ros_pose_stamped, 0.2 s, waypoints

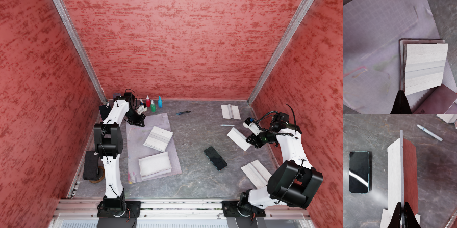R 302 -369 155, 36 28 -89, 55 -83 -3, 3. L 439 228 95, 4 -39 -92, -36 -87 35, 0. Camera -118 62 891, 63 -1 -77, 0 -100 1
right_pose: {position: {x: 0.3015, y: -0.3691, z: 0.1550}, orientation: {x: -0.932, y: -0.278, z: -0.218, w: 0.083}}
right_gripper: {position: 0.0026}
left_pose: {position: {x: 0.4385, y: 0.2284, z: 0.0953}, orientation: {x: 0.964, y: -0.174, z: 0.057, w: 0.193}}
left_gripper: {position: 0.0000}

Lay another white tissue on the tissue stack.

right_pose: {position: {x: 0.3068, y: -0.3363, z: 0.1663}, orientation: {x: -0.924, y: -0.288, z: -0.238, w: 0.083}}
right_gripper: {position: 0.0000}
left_pose: {position: {x: 0.4386, y: 0.2284, z: 0.0953}, orientation: {x: 0.964, y: -0.174, z: 0.057, w: 0.193}}
